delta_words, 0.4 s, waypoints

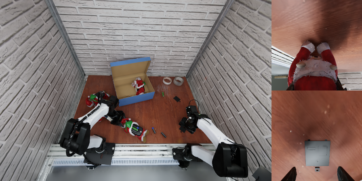R 421 838 293, 11 99 13, 75 0 -66, 63. L -57 795 303, 55 82 -17, 31 -1 95, 46. Camera 886, 3 79 61, 100 -4 0

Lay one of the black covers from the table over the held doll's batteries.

R right 3 down 35 away 2 tipaway 0 open 1 L right 0 tipaway 0 close 3
